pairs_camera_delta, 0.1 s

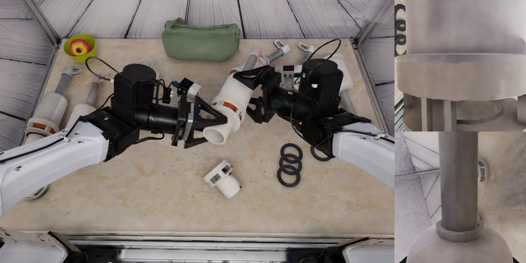R 106 -103 614, -75 -35 56, 21 68 70, 70. L 41 -9 538, 98 15 16, 22 -54 -81, 51. Camera 695, -1 -47 -88

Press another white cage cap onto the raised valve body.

R: position x=-23 y=+20 z=-13 rotation rx=-1.2 ry=-6.0 rz=-6.0 grip=-16 | L: position x=-7 y=-2 z=-1 rotation rx=+0.3 ry=-6.9 rz=-6.8 grip=-17
